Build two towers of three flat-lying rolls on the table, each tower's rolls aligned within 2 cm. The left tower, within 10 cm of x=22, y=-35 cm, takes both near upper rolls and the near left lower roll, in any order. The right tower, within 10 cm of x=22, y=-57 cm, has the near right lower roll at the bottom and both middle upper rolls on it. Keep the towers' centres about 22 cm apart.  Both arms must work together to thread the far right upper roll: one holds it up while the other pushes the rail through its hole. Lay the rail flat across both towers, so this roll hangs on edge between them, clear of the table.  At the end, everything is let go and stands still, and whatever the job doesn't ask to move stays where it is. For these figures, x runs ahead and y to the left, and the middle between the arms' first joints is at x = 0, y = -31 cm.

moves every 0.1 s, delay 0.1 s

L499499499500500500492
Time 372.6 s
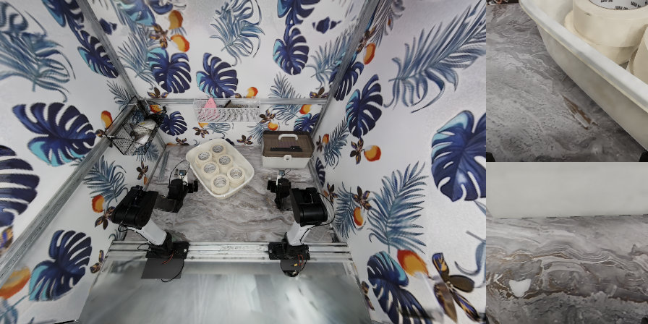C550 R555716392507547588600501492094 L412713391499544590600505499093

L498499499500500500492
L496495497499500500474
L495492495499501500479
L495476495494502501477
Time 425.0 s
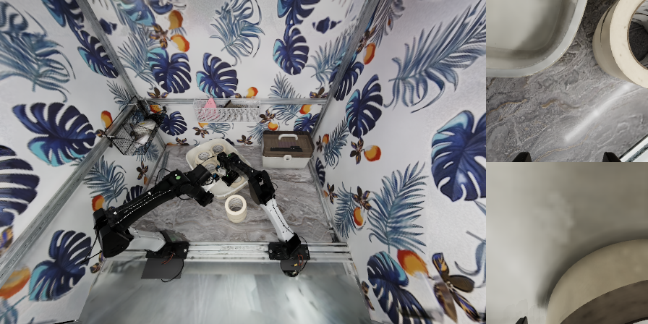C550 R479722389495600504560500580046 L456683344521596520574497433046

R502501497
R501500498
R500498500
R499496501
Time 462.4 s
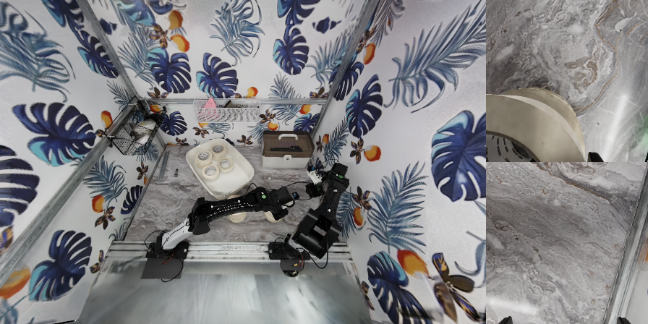C550 R593688359500591542596488526064 L551697333549586517536498407026

L510500502503498498490
L507498504503498497490
L505495507503498496490
L505496506503499496490
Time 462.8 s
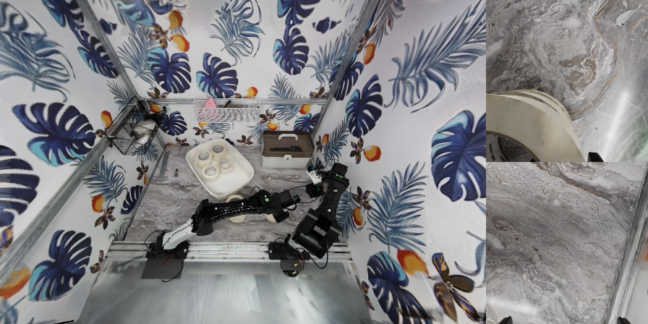C550 R593688359500591542596488526064 L552702333547587517537498407026

L504496506503499496490
L505492506503499495490
L503491505503499496490
L500493504502499498490
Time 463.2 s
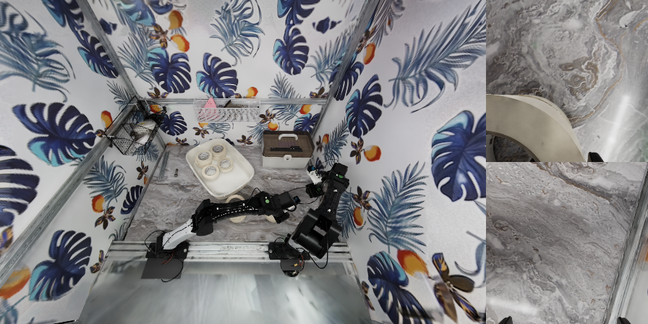C550 R593688359500591542596488526064 L553705333548586518537498407026

L500496504502499498490
L500496504502499498490
L500496504
L500496504
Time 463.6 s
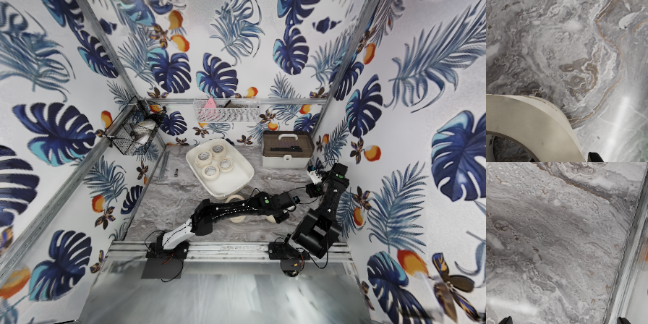C550 R593688359500591542596488526064 L553705333549585518537498407026

L500496504
L500496504
L500496504
L500496504
L500496504
L500496504502499499522
L500496504502499499522
L500496504502499499520
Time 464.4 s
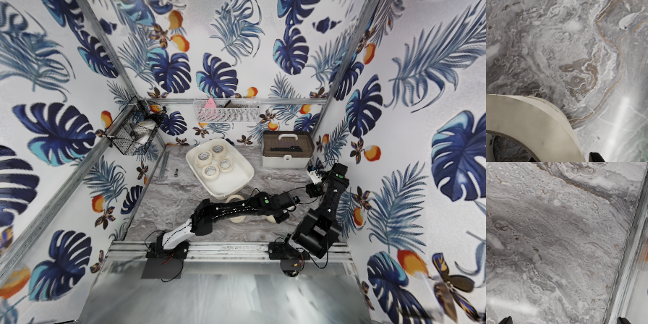C550 R593688359500591542596488526064 L553705333549585518537498407037

L500494503
L501492503
L500493502
L497485500
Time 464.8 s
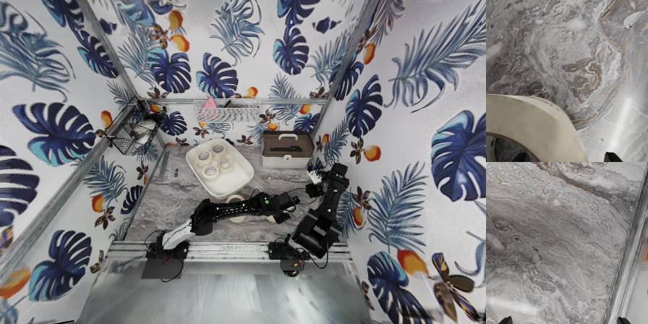C550 R593688359500591542596488526064 L553706334549585519538499407047

L495477499
L488458496
L482437493501499499500
L477421495503498497500
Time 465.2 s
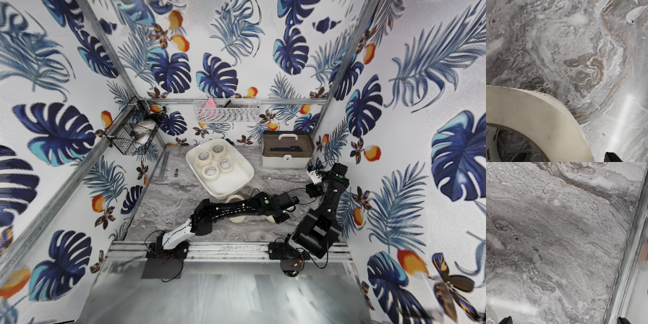C550 R593688359500591542596488526064 L551703334546586519538500408047

L472416497504496497500
L465439508503496499500
L462465520503495501500
L464488523502496504500
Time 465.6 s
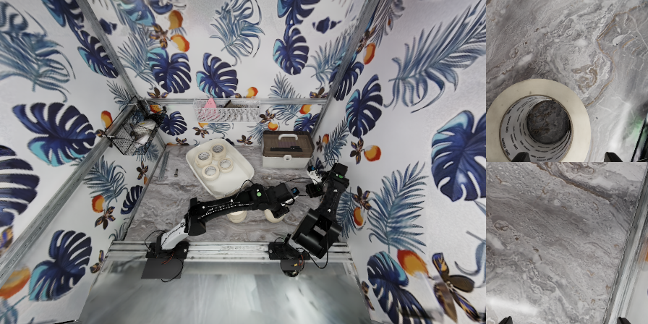C550 R593688359500591542596488526064 L546682334551583524540502408047

L467499533502496503500
L472500539503497501500
L472497539503498500500
L482489528503499497500
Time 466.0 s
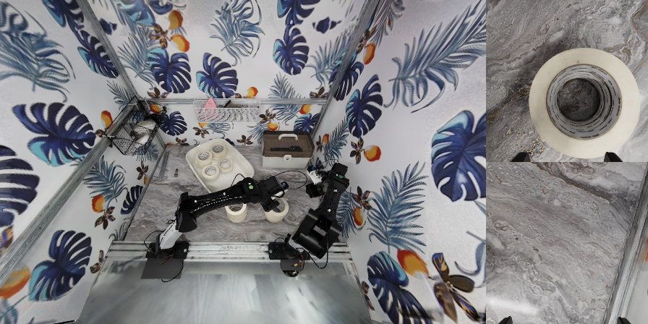C550 R593688359500591542596488526064 L534684343544586527545505411047

L483486526504500496500
L482488526504501496500
L477492531504501497500
L482491527503501497500
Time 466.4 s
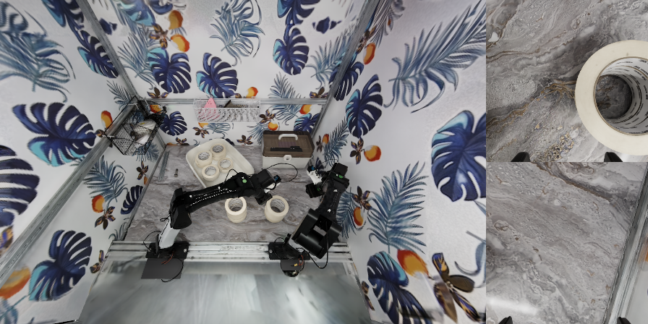C550 R593688359500591542596488526064 L528685352543585531548508413047

L482491528503501497500
L482491527503501497500
L478493530503501497500
L483491524502501497500
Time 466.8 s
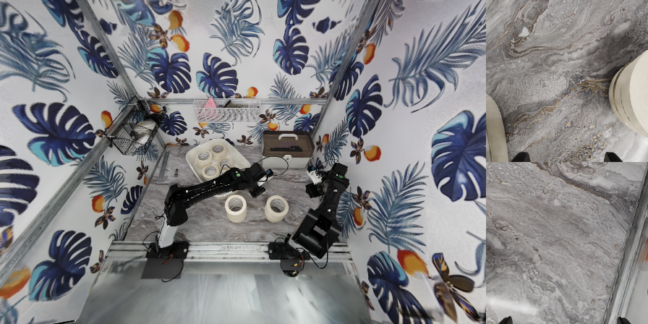C550 R593688359500591542596488526064 L520686363541584535551510414047

L482491526502501497500
L482492526503502497500
L478494529503502497500
L482492524502501497500
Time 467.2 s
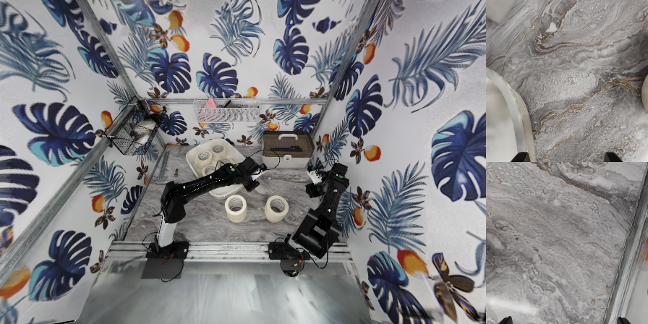C550 R593688359500591542596488526064 L513687372540584537553512416047

L482491525503501497500
L482491525503502497500
L478494529503502497500
L482492524502501497500
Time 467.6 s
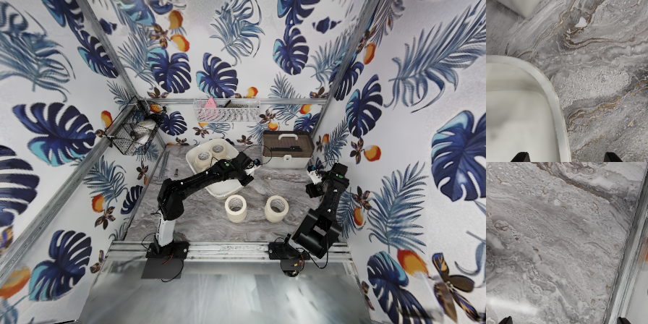C550 R593688359500591542596488526064 L506689381539583540555514418047

L482493525503501497500
L483493525503502497500
L480495530503502498500
L483495524502502498500
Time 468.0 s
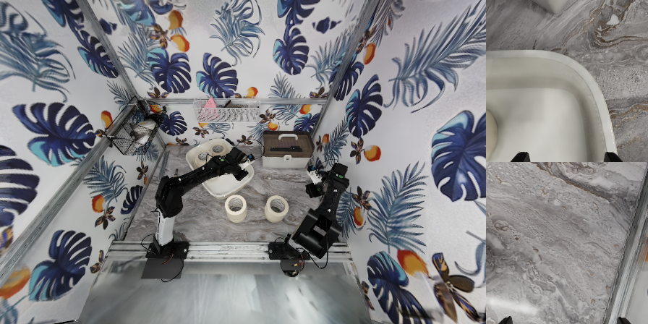C550 R593688359500591542596488526064 L499689390538582543558515420047

L482498526502501498500
L484500527502502498500
L482503532502502498500
L485504527
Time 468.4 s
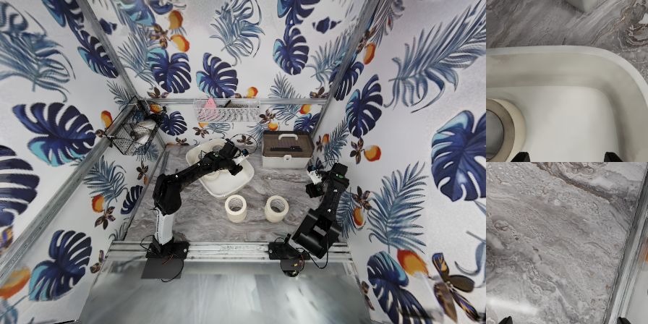C550 R593688359500591542596488526064 L491688399537581546560517422047

L486506529502501499500
L486507530
L484507535502502499500
L487505530
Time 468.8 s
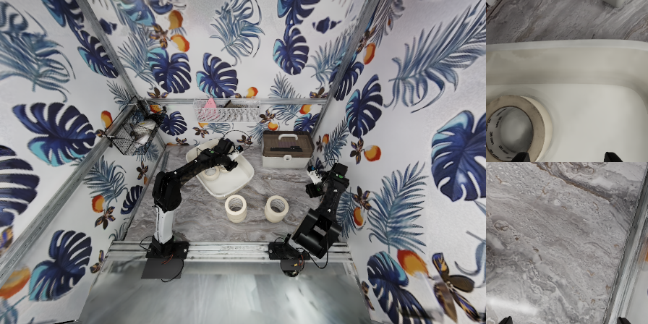C550 R593688359500591542596488526064 L484689408536580549562519424047

L485506530502501499505
L486506530502502499505
L483507535502502499500
L486506530
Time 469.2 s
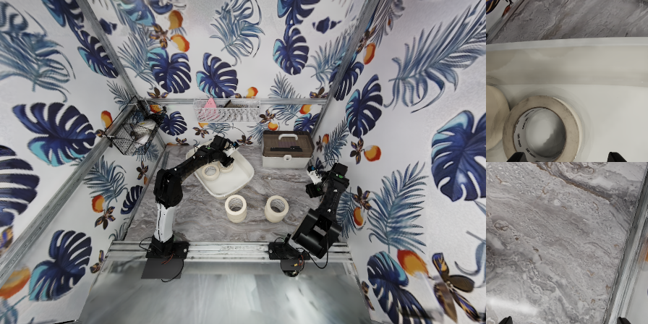C550 R593688359500591542596488526064 L477690417534579551564521426052

L483508530501501499500
L484508530501502499500
L481509534501502499500
L485509526
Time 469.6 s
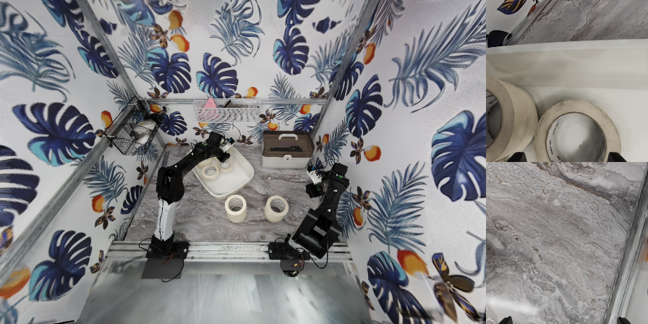C550 R593688359500591542596488526064 L471691428532577555566524428052

L484512523499501499500
L487511519
L490510520499503499500
L489511518
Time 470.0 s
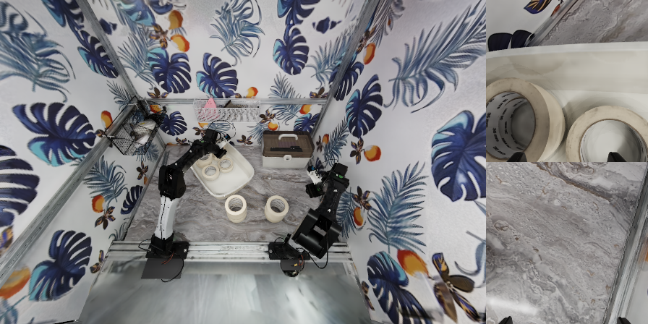C550 R593688359500591542596488526064 L465692436531576557567525430052

L489512514498502500500
L493512510497502500500
L495511507497502499500
L497511507498503499500
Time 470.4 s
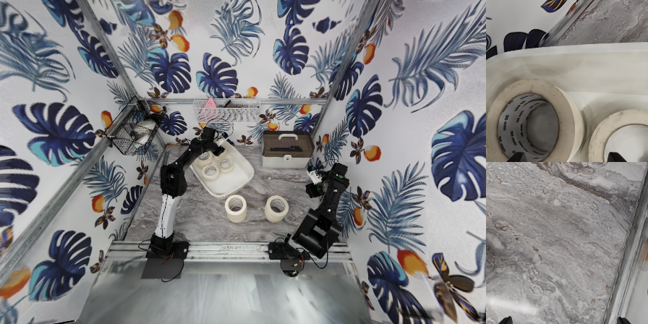C550 R593688359500591542596488526064 L461692441530575559568526431052

L495511506498503499500
L495511508498502499500
L495510508498502499500
L496510507498502499500
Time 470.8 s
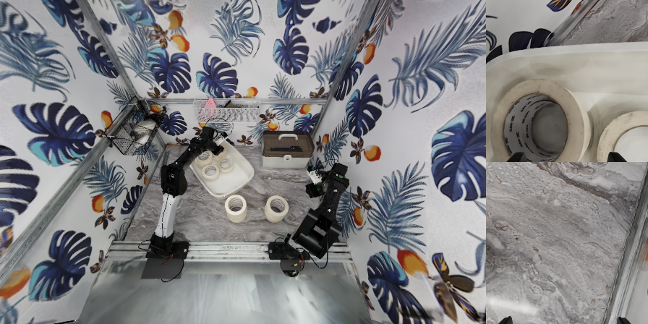C550 R593688359500591542596488526064 L459693443530575559568527432052

L498511503497503499500
L500511501497503499500
L501510500497503499500
L501510500497503499500
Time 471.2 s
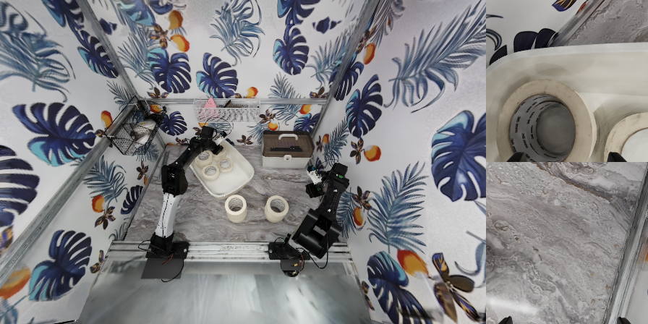C550 R593688359500591542596488526064 L458693444529575559568527432052

L501510501497503499500
L500509501497502499500
L500507500
L500503499
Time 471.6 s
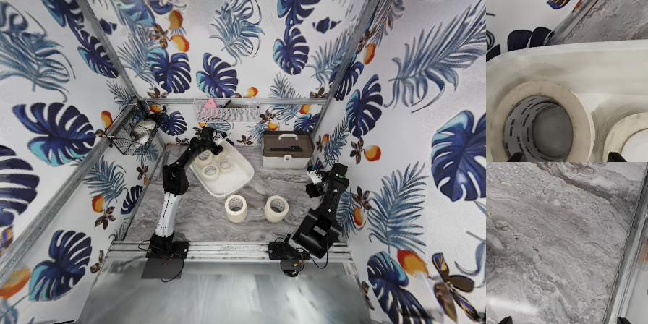C550 R593688359500591542596488526064 L459695445531576557567525430052

hold
L501497500
L501497500
L501497501
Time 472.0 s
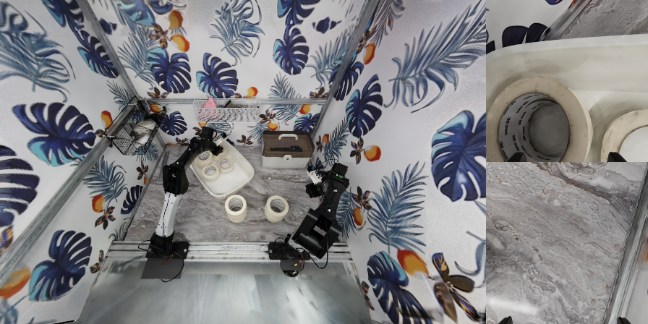C550 R593688359500591542596488526064 L459696444532577556567524430052

L500498501
L500498500
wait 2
L502515504
L504525508
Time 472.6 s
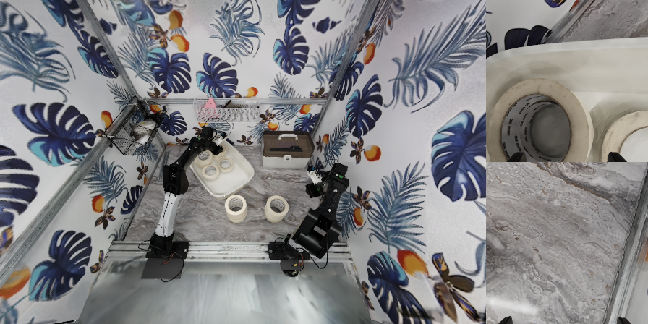C550 R593688359500591542596488526064 L459695445532576557567524430052

L505532510
L506536510
L506533509
L506526508
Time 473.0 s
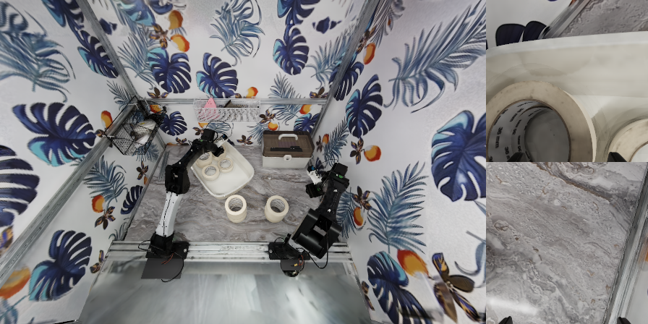C550 R593688359500591542596488526064 L459703447532576556567524430052

L506518508
L505510508
L505505508503500499500
L505503508503500499500
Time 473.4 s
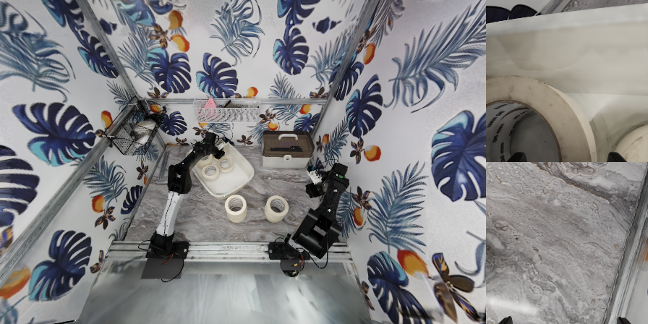C550 R593688359500591542596488526064 L460710449531578555567523429052

L506504507
L506508506
L505509505
L505506505
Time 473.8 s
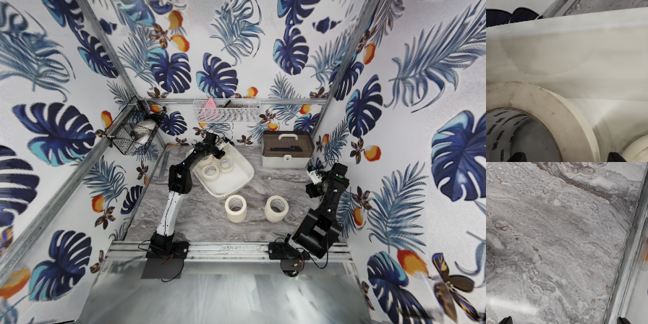C550 R593688359500591542596488526064 L460711450531577556567524430052

L504502504
L504499504
L504498503
L504498503
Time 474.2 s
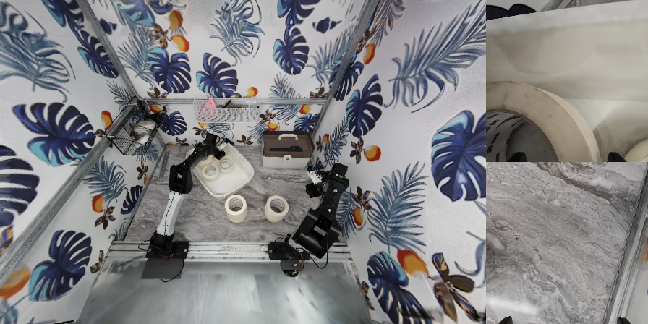C550 R593688359500591542596488526064 L460713450531577556567524430052

L504499503
L502500502
L501502501
L501502500500500500460
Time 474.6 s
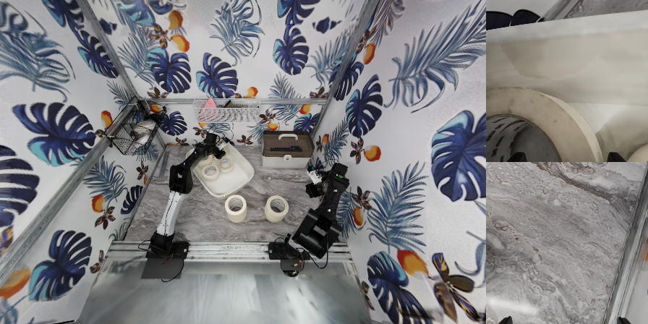C550 R593688359500591542596488526064 L461712451532576557567524430052

L501502500500500500460
L500502500500499501467
L499503498499499501474
L499503498499499501474
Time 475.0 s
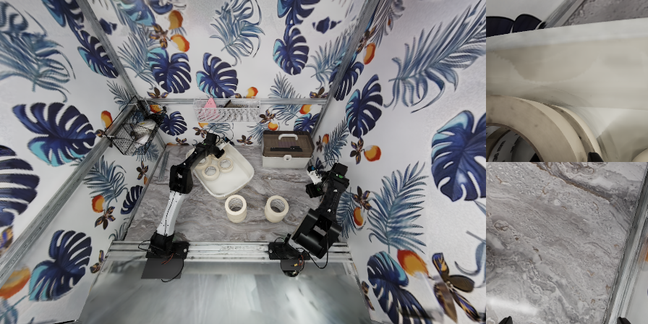C550 R593688359500591542596488526064 L461712452532575558567525430026

L499503498499500501474
L499503498
L499503498
L499503498
L499503498
L500503498
L500503498
L500503498
L500503498
L500503498
L500503498
L501497497
L502492496
R496499501500499501505 L505479493500500500490
R491498501499498502505 L508466491
